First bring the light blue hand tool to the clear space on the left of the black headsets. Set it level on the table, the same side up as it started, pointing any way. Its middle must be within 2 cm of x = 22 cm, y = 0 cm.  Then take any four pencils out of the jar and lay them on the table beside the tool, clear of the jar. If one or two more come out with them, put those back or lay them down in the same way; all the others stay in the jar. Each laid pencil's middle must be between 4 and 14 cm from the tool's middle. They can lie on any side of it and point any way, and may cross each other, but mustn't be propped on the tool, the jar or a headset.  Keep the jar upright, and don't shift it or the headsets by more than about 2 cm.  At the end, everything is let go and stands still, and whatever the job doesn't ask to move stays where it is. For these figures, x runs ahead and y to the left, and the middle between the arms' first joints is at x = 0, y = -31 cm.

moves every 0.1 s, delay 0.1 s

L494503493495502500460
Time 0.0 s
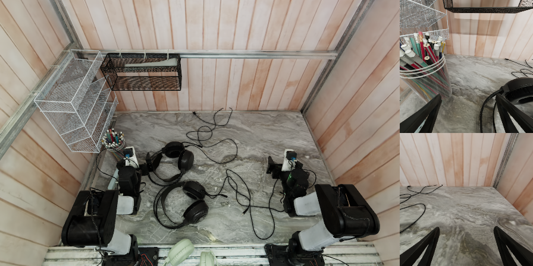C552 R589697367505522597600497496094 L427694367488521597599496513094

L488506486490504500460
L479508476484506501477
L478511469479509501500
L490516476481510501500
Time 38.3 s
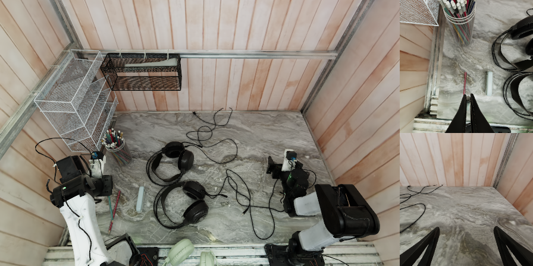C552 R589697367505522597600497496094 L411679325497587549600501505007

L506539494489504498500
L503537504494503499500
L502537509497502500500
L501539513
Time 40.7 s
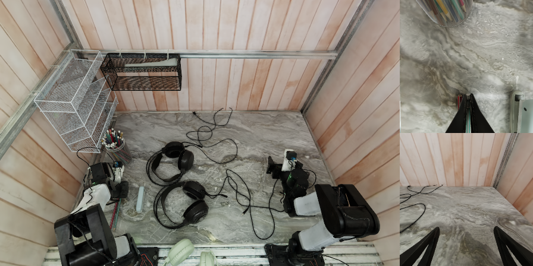C552 R589697367505522597600497496094 L411717337498592540600502501007

L504504494497500498500
L503502496
L503501497
hold
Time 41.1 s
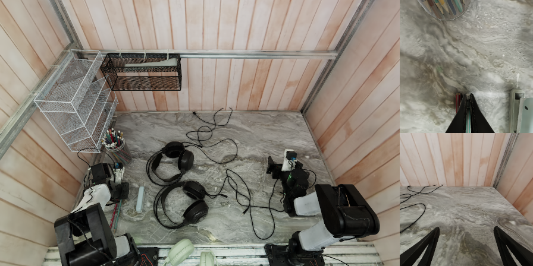C552 R589697367505522597600497496094 L412718335499593538600500501007

hold
hold
hold
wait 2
L500499501501500500508
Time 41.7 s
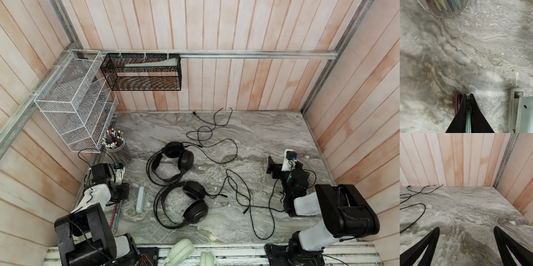C552 R589697367505522597600497496094 L412718335500593537600500501007

L499499501501500500508
L499499501500500500506
hold
hold
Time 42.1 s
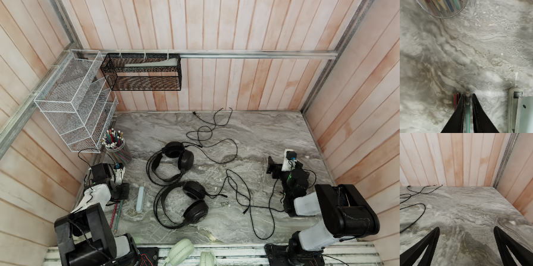C552 R589697367505522597600497496094 L412718335500593537600499501014

hold
L499484503506499501500
L498469505512499501500
L498459512520496503500
L498458517524494503500
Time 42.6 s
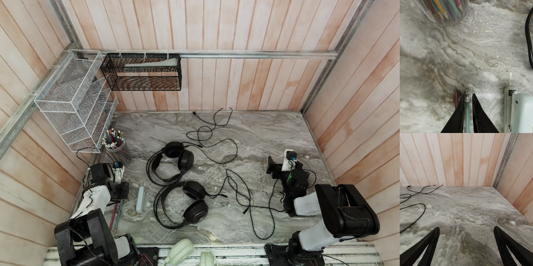C552 R589697367505522597600497496094 L412713336499590543600500501014

L499466520524492503500
L498469523525491504500
L496466528527491505500
L493461531530489506500
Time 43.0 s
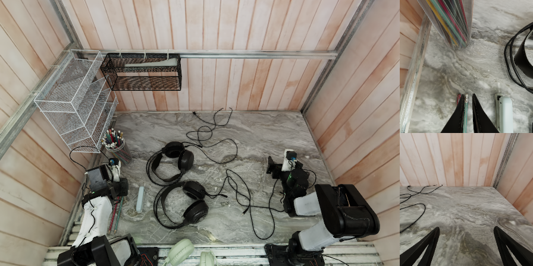C552 R589697367505522597600497496094 L413704340494579561600502508014

L489457532531488507500
L488455532532487508500
L487452532533487508500
L487450532534487508500
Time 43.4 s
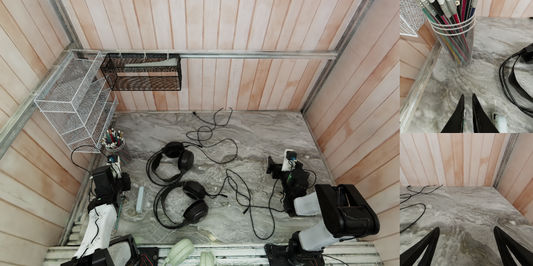C552 R589697367505522597600497496094 L414697346486562577599503516014

L487446532535486508500
L487444531536486508500
L487446528534486508500
L486447524533486507500
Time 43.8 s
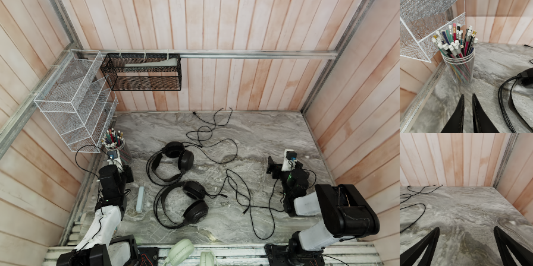C552 R589697367505522597600497496094 L414690355477541588597503524014

L487454516527489506500
L489461509521492504500
L491468503516494503500
L494475501512496502500
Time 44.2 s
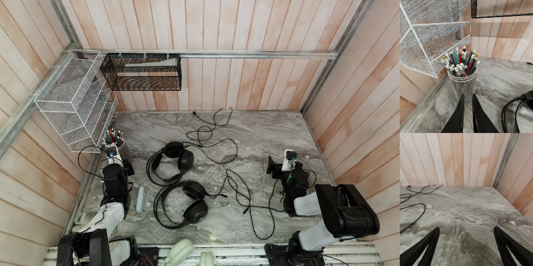C552 R589697367505522597600497496094 L412683360469525592595502532014

L495481500509496502500
L496484500507497501500
L497486500506498501500
L498489500505499501500
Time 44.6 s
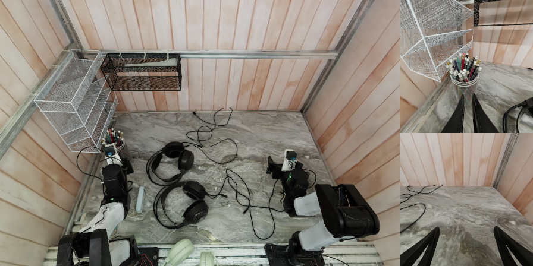C552 R589697367505522597600497496094 L411680360466520592594501534014

L499491500504499501500
L499494500
L500497500
hold
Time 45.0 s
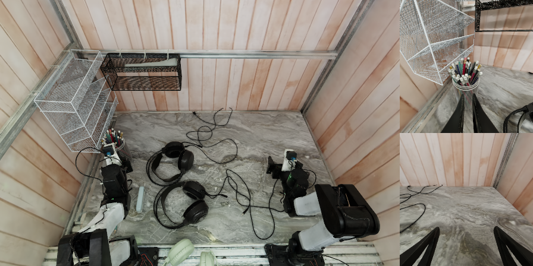C552 R589697367505522597600497496094 L410678360465516592593501535014

hold
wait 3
L503501506500495501500
L506501513500489503500
L508501520501481504500
